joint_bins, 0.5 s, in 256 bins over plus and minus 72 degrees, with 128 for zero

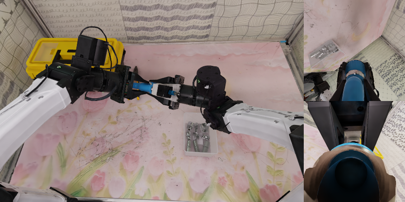R joints 34 102 53 38 -37 -41, 350 48 193, 33 93 -15, 81 -20 55, 37. L joints -22 88 74 -37 34 -96, 336 74 220, 28 -73 -63, 79 -20 58, 28. Camera 6 4 703, 50 8 -86, 4 -100 -7

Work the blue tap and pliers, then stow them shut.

128 128 128 129 128 128 94 127 128 129 127 126 197 0
